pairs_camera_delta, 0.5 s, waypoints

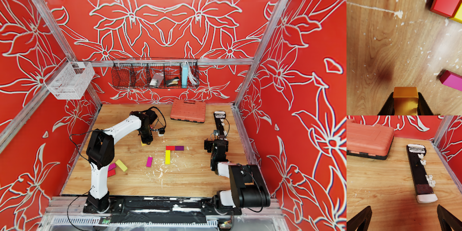R 267 157 921, 19 -40 90, 98 -1 -21, 93. L -161 167 939, 3 63 77, 30 73 -61, 28. Camera 899, -2 -64 -77

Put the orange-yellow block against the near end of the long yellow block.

R: position x=+0 y=+0 z=+0 rotation rx=+0.1 ry=+0.0 rz=+0.0 grip=+1 | L: position x=+148 y=+103 z=-91 rotation rx=+0.3 ry=+10.3 rz=+13.1 grip=-13
